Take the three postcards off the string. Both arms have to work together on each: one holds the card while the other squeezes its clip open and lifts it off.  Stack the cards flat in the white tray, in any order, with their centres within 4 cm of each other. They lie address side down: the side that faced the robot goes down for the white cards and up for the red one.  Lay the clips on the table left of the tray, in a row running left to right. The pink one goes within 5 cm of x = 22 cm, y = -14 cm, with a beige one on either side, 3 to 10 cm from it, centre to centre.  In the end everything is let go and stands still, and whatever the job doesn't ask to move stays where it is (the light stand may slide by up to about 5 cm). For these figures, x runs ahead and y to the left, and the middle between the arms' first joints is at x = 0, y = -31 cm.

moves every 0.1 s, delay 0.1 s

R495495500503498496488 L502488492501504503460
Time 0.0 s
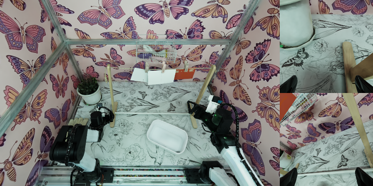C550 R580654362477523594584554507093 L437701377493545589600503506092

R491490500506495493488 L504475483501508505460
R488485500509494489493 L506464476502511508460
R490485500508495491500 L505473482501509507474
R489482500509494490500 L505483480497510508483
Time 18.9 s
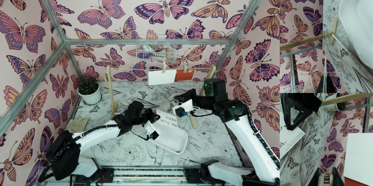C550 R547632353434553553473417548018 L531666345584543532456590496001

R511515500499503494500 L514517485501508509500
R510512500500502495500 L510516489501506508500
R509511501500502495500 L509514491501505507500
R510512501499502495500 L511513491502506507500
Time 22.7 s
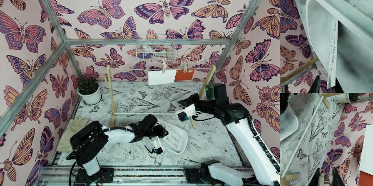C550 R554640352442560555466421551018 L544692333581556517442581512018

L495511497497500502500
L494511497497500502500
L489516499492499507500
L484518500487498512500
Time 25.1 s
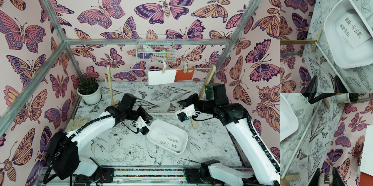C550 R552642352441561553465421551018 L518667343582557510450578462026

R480515498503499497500 L495477500491495488500
R483513502504502497500 L495477500491495489500
R480515503505502496500 L494474502491494488500
R473522500504500495500 L491472504490492487500
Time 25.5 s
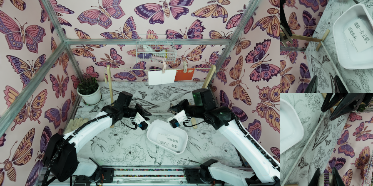C550 R543650348440564548458424549018 L517663346586549511462578451026

R480515502503501496500 L492476502493494489500
R482516505504503497500 L493476502493494489500
R479516505504502497500 L493475503492494489500
R472523501504500496500 L491473505491492487500
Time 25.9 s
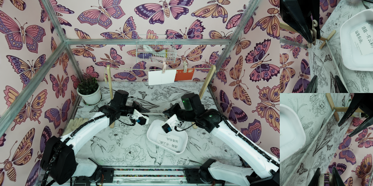C550 R535657346441566546452425546018 L515658348589543515473577442026

R479516503503501497500 L493476502494494490500
R480516504504502497500 L493476502493494489500
R477515504505501497500 L492474503493494488500
R470522501505499496500 L490473506491492487500
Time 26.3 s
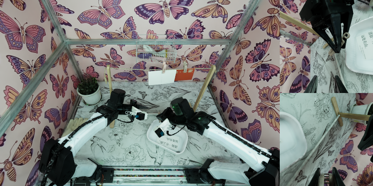C550 R527665345442569544446428543018 L513654351591536519484574434026

R478517501503500497500 L492476503494494490500
R479516503504501497500 L493475503494494489500
R476515503504501497500 L492474504493494489500
R469521500504500496500 L489473506492492487500
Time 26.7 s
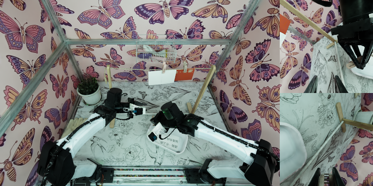C550 R518672343444572542441430540018 L511650353593530523496569427026

R477516501503500497500 L491476503495494490500
R478513503504501498500 L492475503495494490500
R475512503505500499500 L491473504494493489500
R468519501505499498500 L489472507492491488500
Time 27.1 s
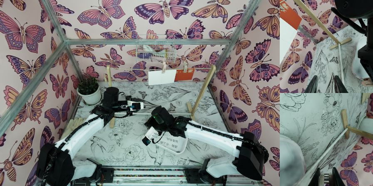C550 R511680341446575539435434538018 L509646356593524528507563422026

R474512501504500499500 L491476504495493490500
R473509503505500499500 L491476505495492490500
R469506505506500500500 L489476507494491489500
R462511503506498499500 L487473510493489488500
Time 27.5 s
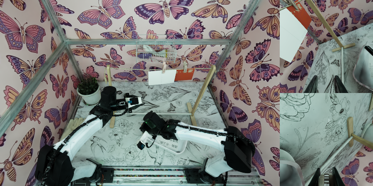C550 R503689339449578537430437534018 L507641358593518532517555418026

R471508503505499499500 L488476507495491491500
R471507503505499498500 L489475507495491490500
R467505503505498498500 L488474508495490490500
R459509502505496497500 L486471510494489488500
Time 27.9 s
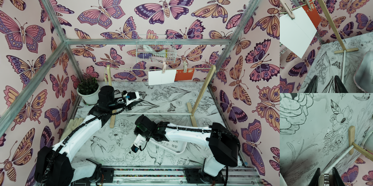C550 R494695337450579535426440531018 L505638360592514537527546416026

R471508502504497497500 L488474507496491491500
R472508502505495495500 L490472510496490490500
R468505502505494493500 L492469513496489489500
R458507500505491491500 L493463517495488488500
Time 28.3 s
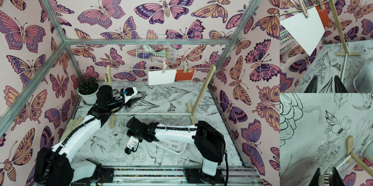C550 R484700337451581534423442526018 L503635363589511543537536414026

R471507499504493492500 L494466513498491490500
R477511497504493489500 L500469515500493493500
R477514498504492487500 L505477516500495495500
R468514499504491487500 L509479518501495496500
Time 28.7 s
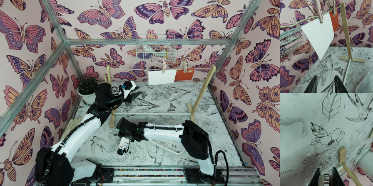C550 R472702336454583531417447519018 L503629367587507550546528416026

R477513497504493489500 L507480513502496497500
R487516497503495490500 L505479510503497497500
R493517498503496491500 L504477509504497497500
R491516501503497493500 L504478509504497497500
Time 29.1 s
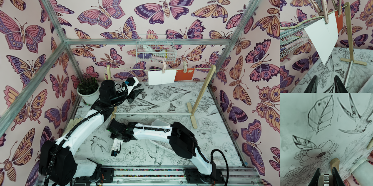C550 R462706335457586528413452512018 L506629371586507551548526416026

R492515501503497494500 L504480508503497497500
R493513500503498494500 L503481507503497498500
R494509500503498495500 L502481506504497498500
R494508501503498496500 L502481505504498498500
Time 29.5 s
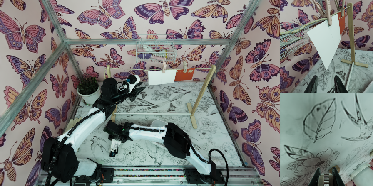C550 R459711335459587527411456510018 L507628373585507552549525416026

R495508501503498496500 L502483504503498498500
R495508501503499496500 L502482505503498498500
R495509501503499496500 L502482504503498498500
R498507500503499496500 L501483503504498498500
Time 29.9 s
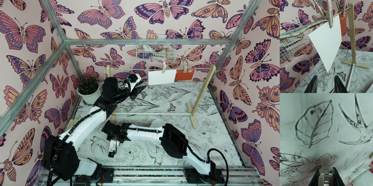C550 R457712335460588527410456508018 L508627375585506552549525416026

R500505500503499496500 L500485502503498498500
R501503501503499497500 L499485501503498498500
R501502502503499497500 L499485501504498498500
R500502502503500497500 L499485501504498498500
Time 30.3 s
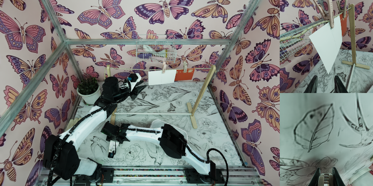C550 R456713335461588527410457508018 L509627375585506552550524417026

R500502502503500497500 L499485501504499499500
R501502501502500498500 L499487500503499499500
R502502500 L499492500
R502501500
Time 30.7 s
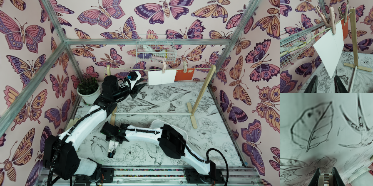C550 R456713335462588529409458507018 L509623375584503554551526418026

R502501501
hold
hold
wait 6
R500501500500500500533
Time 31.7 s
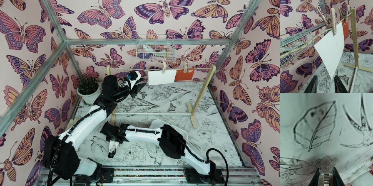C550 R456714335463588529409459506018 L508623376584503554551526418026

R500501500500500500533
R500501500500500500519
hold
hold
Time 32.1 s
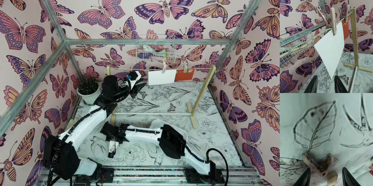C550 R456714335463588529409459506050 L508623376584504554551526418026

hold
R510489501500501501512
R519477502500502502512
R527464503500503504507
